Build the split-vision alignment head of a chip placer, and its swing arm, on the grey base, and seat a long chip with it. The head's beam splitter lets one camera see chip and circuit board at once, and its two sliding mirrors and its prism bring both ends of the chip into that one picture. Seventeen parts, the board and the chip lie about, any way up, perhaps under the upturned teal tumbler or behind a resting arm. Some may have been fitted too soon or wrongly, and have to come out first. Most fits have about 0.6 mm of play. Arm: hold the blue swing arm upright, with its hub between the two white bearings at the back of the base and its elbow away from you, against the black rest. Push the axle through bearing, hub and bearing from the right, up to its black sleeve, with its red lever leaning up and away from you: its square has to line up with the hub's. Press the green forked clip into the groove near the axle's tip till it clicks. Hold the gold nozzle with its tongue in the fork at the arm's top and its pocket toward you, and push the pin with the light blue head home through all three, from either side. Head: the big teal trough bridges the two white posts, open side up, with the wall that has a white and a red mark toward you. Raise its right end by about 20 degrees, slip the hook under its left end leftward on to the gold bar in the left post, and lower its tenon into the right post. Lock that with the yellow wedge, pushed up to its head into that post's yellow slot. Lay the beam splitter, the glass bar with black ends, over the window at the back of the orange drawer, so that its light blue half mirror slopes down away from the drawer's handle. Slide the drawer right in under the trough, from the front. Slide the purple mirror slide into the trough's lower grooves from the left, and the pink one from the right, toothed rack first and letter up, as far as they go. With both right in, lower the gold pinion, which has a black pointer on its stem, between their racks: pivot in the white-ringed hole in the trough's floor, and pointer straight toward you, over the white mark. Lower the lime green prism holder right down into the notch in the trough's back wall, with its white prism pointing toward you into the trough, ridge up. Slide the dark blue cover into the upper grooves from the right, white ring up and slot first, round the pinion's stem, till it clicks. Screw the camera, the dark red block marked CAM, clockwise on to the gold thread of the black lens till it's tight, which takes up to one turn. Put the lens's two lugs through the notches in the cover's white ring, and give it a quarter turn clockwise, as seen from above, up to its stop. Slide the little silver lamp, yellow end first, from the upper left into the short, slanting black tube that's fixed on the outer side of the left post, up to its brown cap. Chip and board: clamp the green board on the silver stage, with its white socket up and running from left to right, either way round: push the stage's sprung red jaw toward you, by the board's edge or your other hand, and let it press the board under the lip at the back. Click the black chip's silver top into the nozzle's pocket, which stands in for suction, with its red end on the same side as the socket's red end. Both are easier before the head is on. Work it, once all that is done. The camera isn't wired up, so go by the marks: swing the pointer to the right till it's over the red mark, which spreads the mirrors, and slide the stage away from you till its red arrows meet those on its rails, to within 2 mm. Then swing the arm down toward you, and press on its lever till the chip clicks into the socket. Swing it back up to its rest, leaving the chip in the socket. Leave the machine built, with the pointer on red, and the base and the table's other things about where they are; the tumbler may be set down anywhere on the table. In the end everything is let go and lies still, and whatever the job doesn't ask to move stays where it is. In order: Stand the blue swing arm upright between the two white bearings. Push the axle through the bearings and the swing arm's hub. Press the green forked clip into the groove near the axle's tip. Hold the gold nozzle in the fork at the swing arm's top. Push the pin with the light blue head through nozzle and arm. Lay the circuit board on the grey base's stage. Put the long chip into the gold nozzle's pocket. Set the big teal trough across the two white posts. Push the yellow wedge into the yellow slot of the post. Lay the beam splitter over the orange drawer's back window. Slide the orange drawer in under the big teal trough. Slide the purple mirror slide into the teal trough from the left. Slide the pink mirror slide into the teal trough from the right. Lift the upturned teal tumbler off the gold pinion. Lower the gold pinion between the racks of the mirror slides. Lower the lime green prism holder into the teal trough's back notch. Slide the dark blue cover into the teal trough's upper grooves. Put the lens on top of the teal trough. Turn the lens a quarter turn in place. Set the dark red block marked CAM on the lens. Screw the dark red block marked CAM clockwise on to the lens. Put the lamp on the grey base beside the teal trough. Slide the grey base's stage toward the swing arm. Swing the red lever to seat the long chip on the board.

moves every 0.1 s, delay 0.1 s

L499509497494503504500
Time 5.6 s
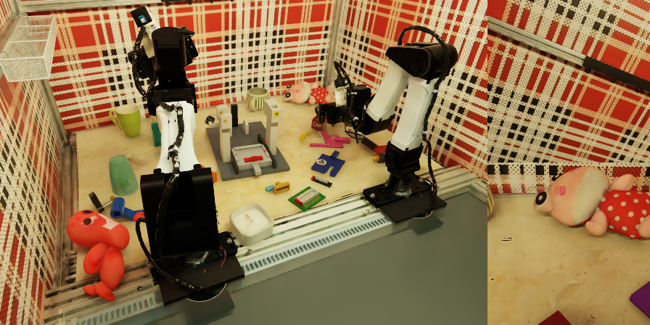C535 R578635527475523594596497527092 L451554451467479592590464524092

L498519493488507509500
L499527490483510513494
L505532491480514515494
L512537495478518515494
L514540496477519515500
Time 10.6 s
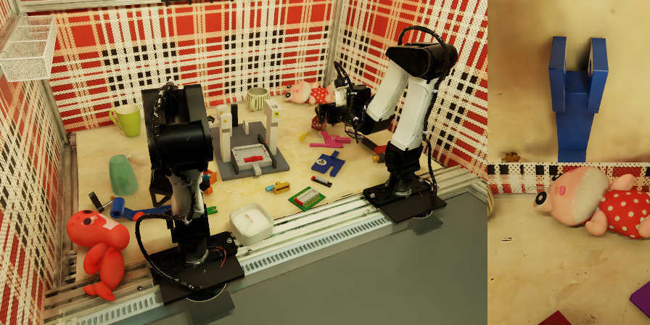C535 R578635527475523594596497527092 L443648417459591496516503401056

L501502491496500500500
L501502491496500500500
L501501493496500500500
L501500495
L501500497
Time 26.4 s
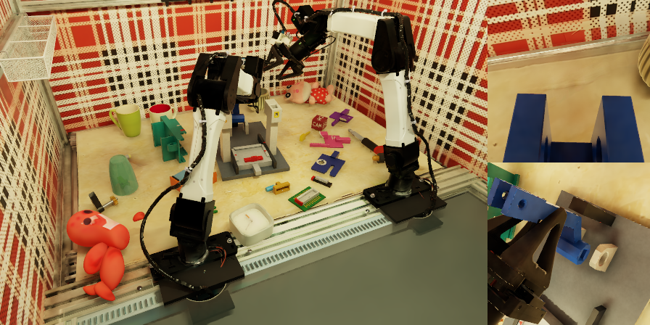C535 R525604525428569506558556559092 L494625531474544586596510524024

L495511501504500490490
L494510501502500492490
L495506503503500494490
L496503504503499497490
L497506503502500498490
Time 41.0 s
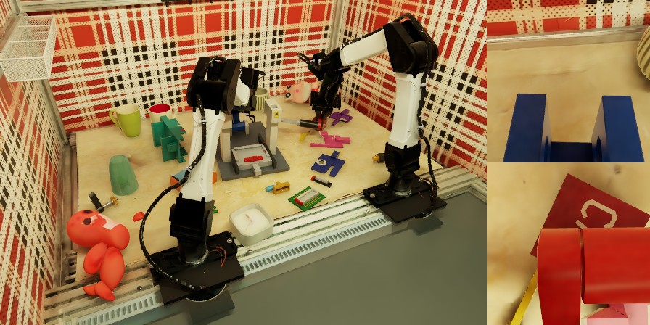C535 R568646523494595530599509491009 L493633531478544587597500524024

R462491538520485499492
R462490540520484499492
R465489538519486500492
R464489536519486501492
R467487533518488501492
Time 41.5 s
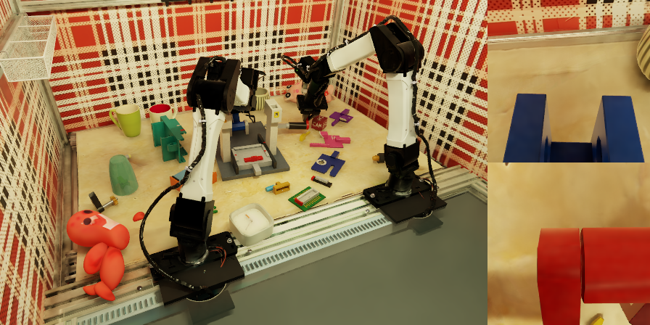C535 R558649529491592539599505511009 L493633531478544587597500524024

R467486532518489501492
R469485530517490502492
R474484527515492502492
R477483525513495503492
R478483522512497503492
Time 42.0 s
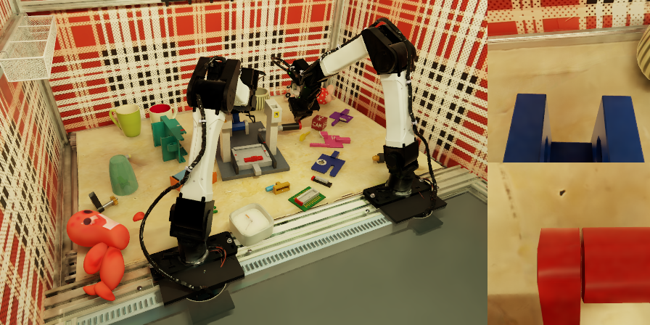C535 R552651533489589544597501523009 L493633531478544587597500524024

R478483520511498504492
R478484518510498504492
R478484518510499504492
R479484518510500504492
R482483518510500504492
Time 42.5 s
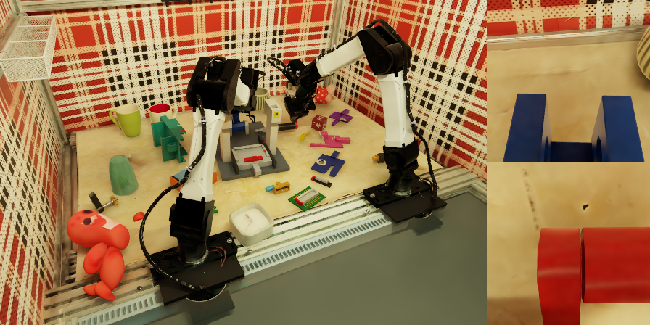C535 R548651534488588546597500526009 L493633531478544587597500524024

R485484518509500505492
R487483518509501505492
R488483518509501505492
R488483518509501505492
R488484518509501505492
R489485516508501504492
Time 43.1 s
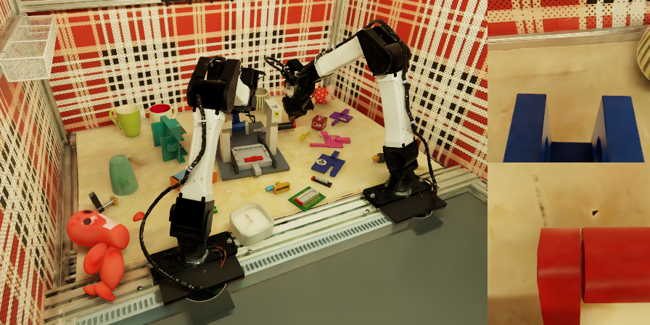C535 R546650535487587547596500526009 L493633531478544587597500524024

R491490512506501503492
R495495506503500502492
R497499502
hold
hold
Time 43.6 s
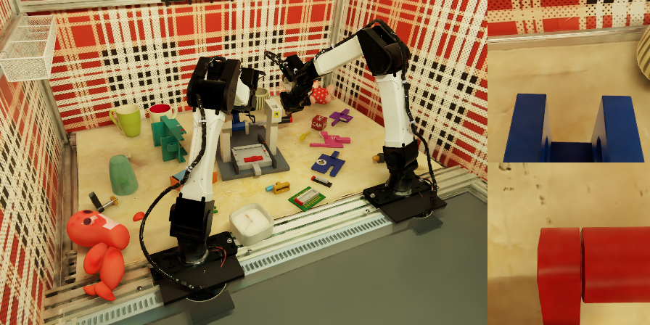C535 R544647539485583553597501526009 L493633531478544587597500524024

hold
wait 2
R500500497497500499492
R500500496493500497492
R500500496494500497492
R501503494494500498492
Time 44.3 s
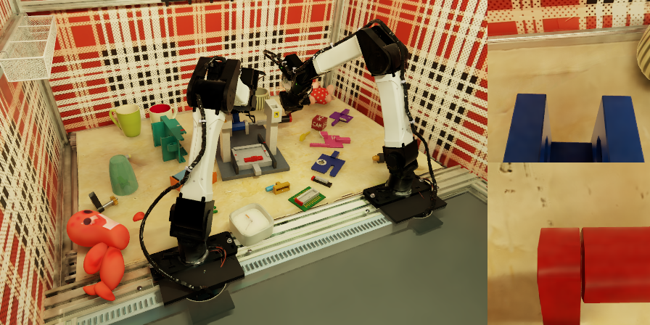C535 R543645540486584552597501526009 L493633531478544587597500524024

R504506491495500498492
R504507491495500498492
R502505493496500499492
R502505494497500500492
R501504495
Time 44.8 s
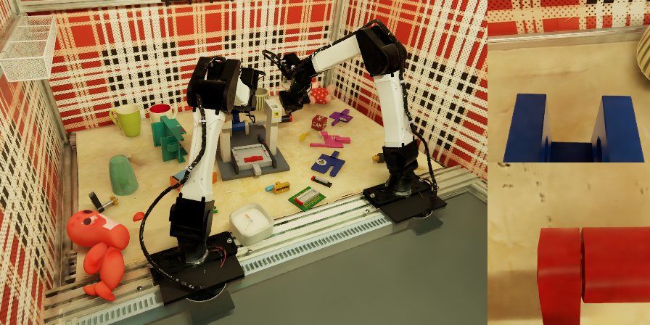C535 R543646538487586549597500526009 L493633531478544587597500524024

R500502497
R501502497
R501502498
R501501498
R501501499
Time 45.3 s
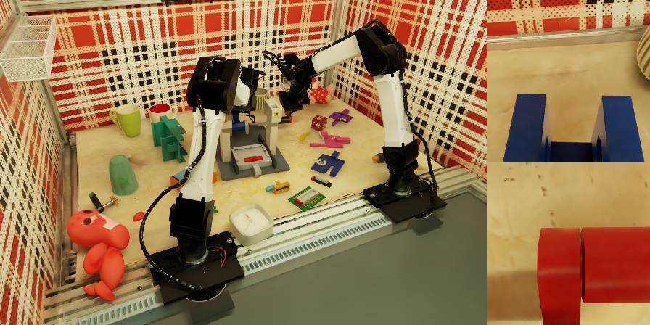C535 R543646538486586548597501526009 L493633531478544587597500524024

R501501499
R502501499
R501501499
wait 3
R500499500
R501500500
hold
hold
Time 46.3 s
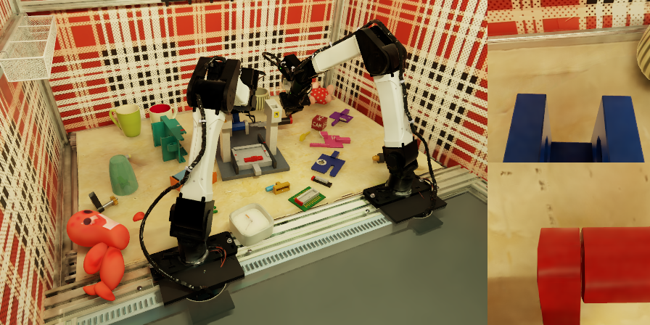C535 R544648537487587547597500526009 L493633531478544587597500524024

R499497504503500502492
R499498506505502503492
R499497506505502503492
R498494506505501503492
R497490507505501503492
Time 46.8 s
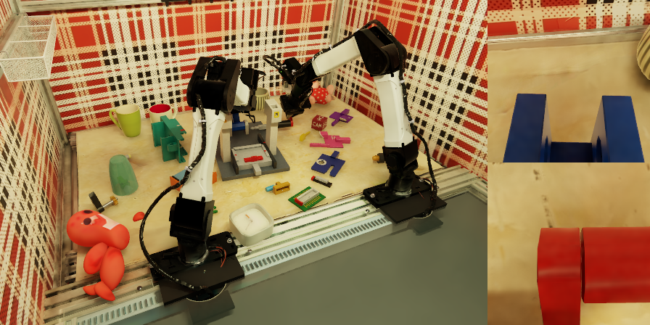C535 R544650537487587548597501525009 L493633531478544587597500524024

R497489507504501502492
R498489506504501502492
R498490506503501502492
R498490506503501502492
R499490505503501501492
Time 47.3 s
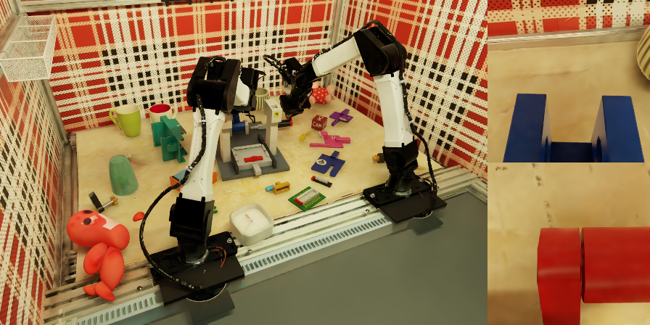C535 R544650537486586549597501525009 L493633531478544587597500524024

R499491504503501501492
R499491504
R499492503
R499495502
R499497502
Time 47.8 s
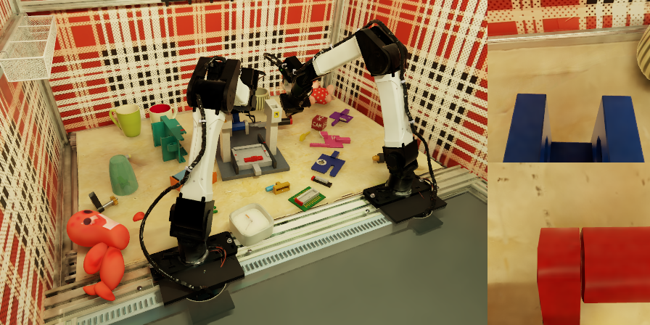C535 R544648538486585551597501524009 L493633531478544587597500524024

R499499501
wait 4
R502501501
R504501503499501500492
R504501503
R502501502
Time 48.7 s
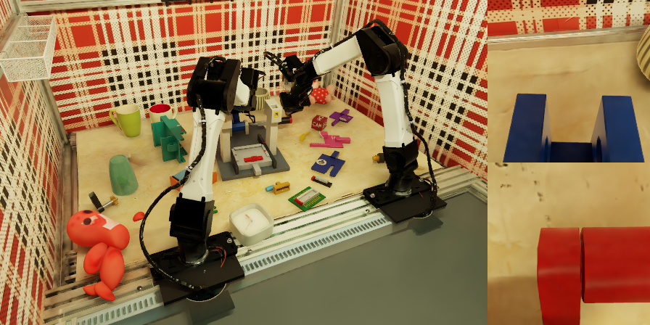C535 R544647539486584552597502524009 L493633531478544587597500524024

R498503498
R495504495499499500492
R494505495
R493506495
R492505496
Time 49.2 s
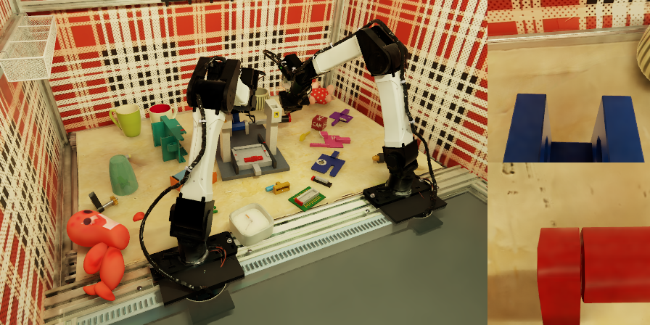C535 R542646539485584552597502524009 L493633531478544587597500524024

R493506496
R496507497
R496509497
R496509497
R496509497497500499492
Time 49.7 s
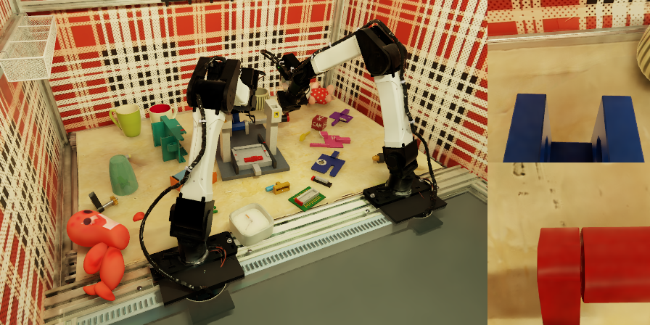C535 R541645538485583553597501525009 L493633531478544587597500524024

R495509497497500500492
R495509497497500500492
R494511497497500500492
R493510498497499500492
R493511498497499501492
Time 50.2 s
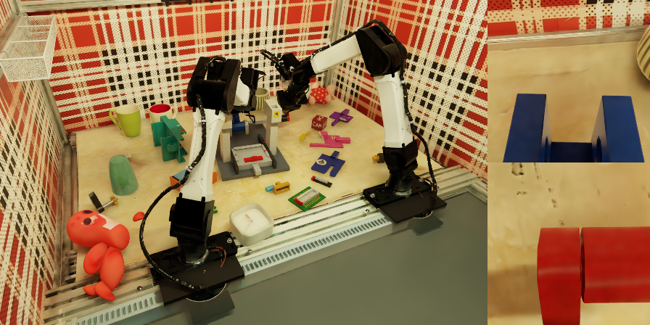C535 R541644538487583553597500524009 L493633531478544587597500524024

R492511498497499501492
R492511497497499501492
R491511497497499501492
R491512497497499501492
R490512497497499502492
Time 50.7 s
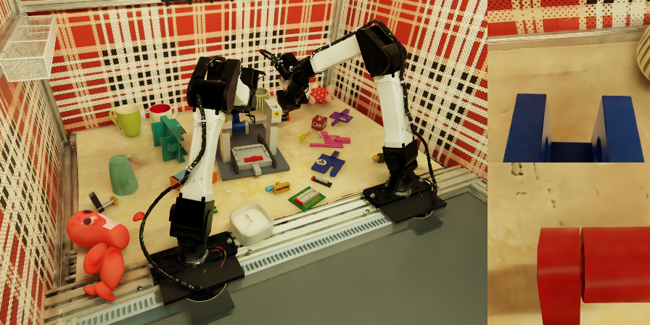C535 R541644538487583554597499524009 L493633531478544587597500524024

R490512497497499502492
R490512497497499502492
R489512497497499502492
R488512497497499502492
R489511497497499502492
R493508498
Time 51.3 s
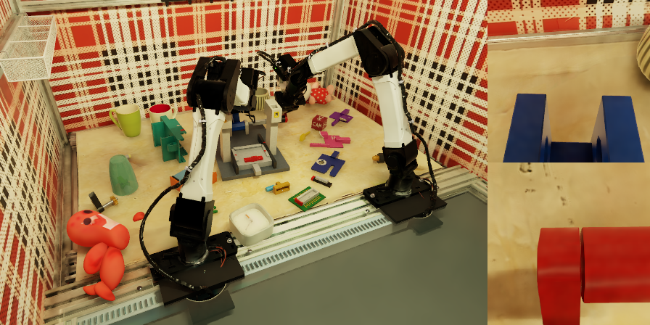C535 R539646537486584553597501524009 L493633531478544587597500524024

R496506499
R496505499
R494505497
R491504497
R489504496
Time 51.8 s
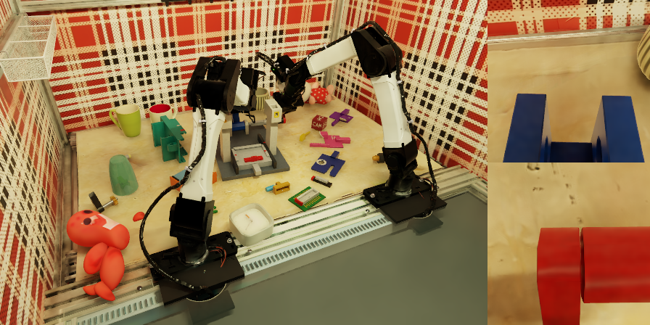C535 R537646537486584552597501524009 L493633531478544587597500525024

R488503496
R489503497
R494503498
R498503499
R500503500
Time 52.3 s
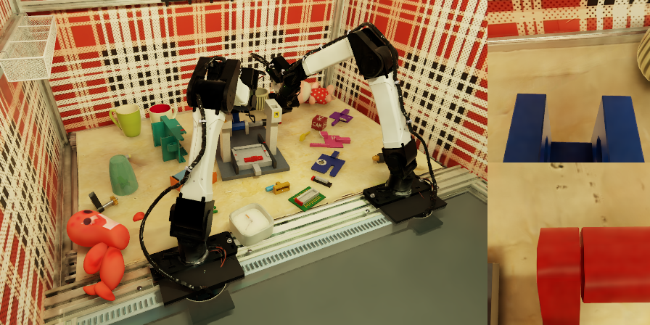C535 R533647536485584552597502525009 L493633531478543587597500525024

R500503500
R500503500
R500503500
R500503500
R501503500
R501502499
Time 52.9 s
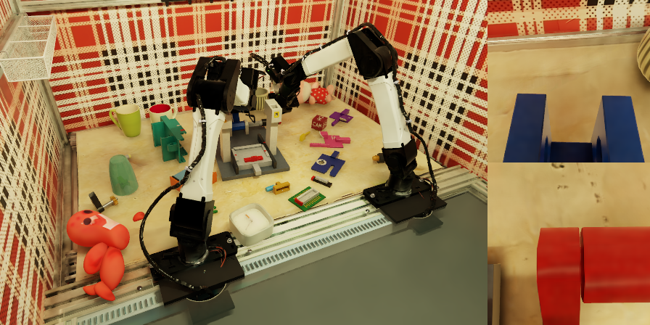C535 R533647536485584552597502525009 L493633531478543587597500525024

R501502499
R501502500
R501502500
R502502500
R502501500
R502501500
R502501500
L500501500500500500516
L500501500500500500516
L500501500500499500515
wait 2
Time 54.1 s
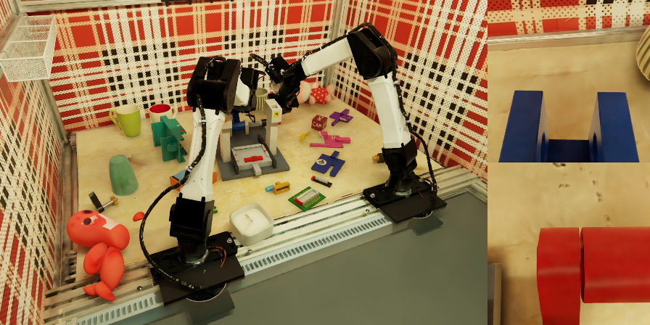C535 R533647536485584551597502525009 L493633531478544587597500524038

hold
hold
hold
hold
hold
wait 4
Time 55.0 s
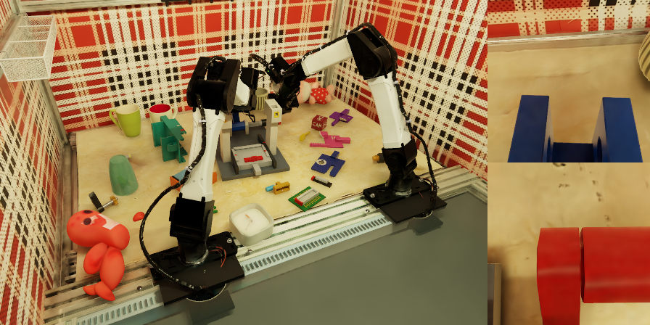C535 R533647536485584551597502525009 L492633531477543587597500526038

L506496487500501500500
L512490475
L510490474
L510490477496506499500
L505496483491509499500
L507493484489512493500
L509487485490513487500
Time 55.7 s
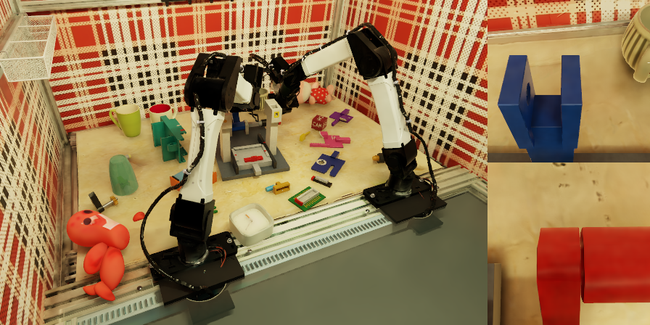C535 R533647536485585551597502525009 L497630524483548586598499520038

L516464487497511483500
L524441489504509480500
L530427488510508482500
L532424486512507484500
L539433479510509488500
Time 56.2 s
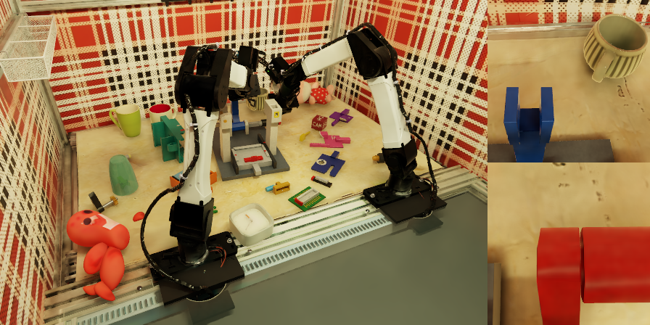C535 R533647536485585551597502525009 L502611520499547589597480511038

L545441475507510490500
L549451468503512492500
L549457463500514493500
L543465462498514494500
L537472464497513495500
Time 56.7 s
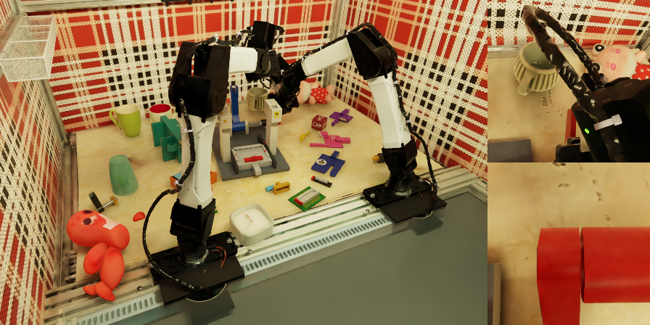C535 R533647536485584551597502525009 L520591509516540590595470496038

L533477466496512496500
L523486475497509498500
L523488474496510497500
L525488471496512497500
L530484466496514496500
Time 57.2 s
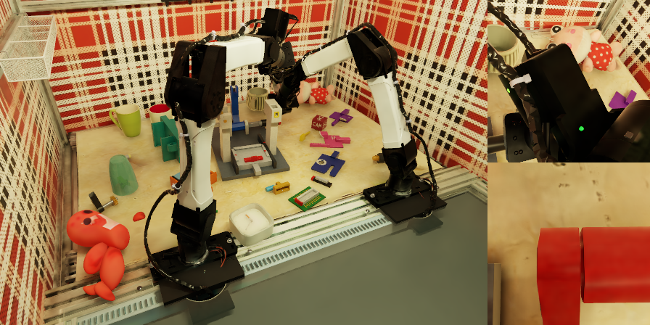C535 R533647536485584551597502525009 L529586500526543587594467488038

L526483471498512496500
L526484470497513496500
L526487468496514496500
L531489463495516496500
L525490469496513496500
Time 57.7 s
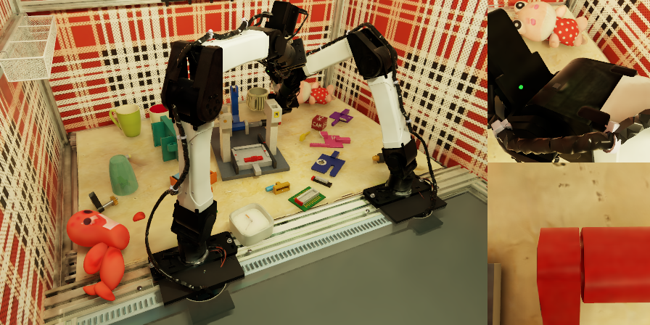C535 R533647536485584551597502525009 L540582489540547579590463476038

L525488468496514496500
L524488466495515496500
L528488460494517496500
L523489466496514496500
L521489463496514496500
